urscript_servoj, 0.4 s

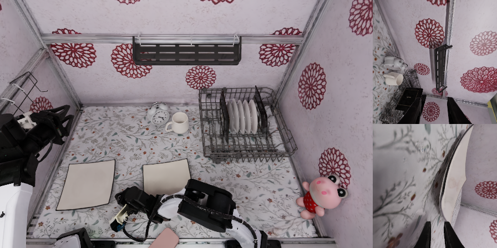R joints 71 126 66 31 4 -88, 193 219 37, 35 80 -49, 18 46 87, 19. L joints 17 58 69 -25 31 -84, 329 317 409, 95 -25 -19, 19 -4 98, 36. Camera -112 -56 896, 63 0 -78, 0 -100 0
servoj([1.2310, 2.2064, 1.1435, 0.5433, 0.0648, -1.5298]) # right
rq_move(204) # right
servoj([0.2937, 1.0150, 1.2014, -0.4293, 0.5418, -1.4643]) # left
rq_move(158) # left

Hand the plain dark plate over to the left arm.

servoj([1.1386, 1.8848, 1.0174, 0.3289, 0.0809, -1.2653]) # right
rq_move(206) # right
